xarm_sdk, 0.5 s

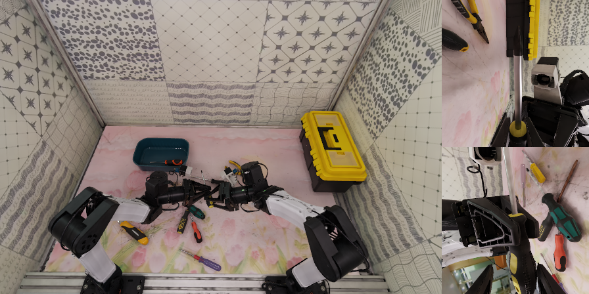R 247 -15 143, -1 93 -38, 0 -38 -93, 50. L 294 1 133, 25 -96 -16, 1 -16 99, 16. Camera -119 -42 902, 63 -1 -78, 0 -100 1
right.set_servo_cartesian([247.2, -15.0, 143.0, -112.1, 0.5, 0.7])
right.set_gripper_position(458)
left.set_servo_cartesian([294.1, 0.7, 132.9, 99.1, -2.0, 14.4])
left.set_gripper_position(151)

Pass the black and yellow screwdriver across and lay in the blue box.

right.set_servo_cartesian([244.7, -123.4, 159.8, -127.8, -5.0, 3.2])
right.set_gripper_position(459)
left.set_servo_cartesian([304.8, 48.7, 145.8, 110.3, 4.1, 2.2])
left.set_gripper_position(2)
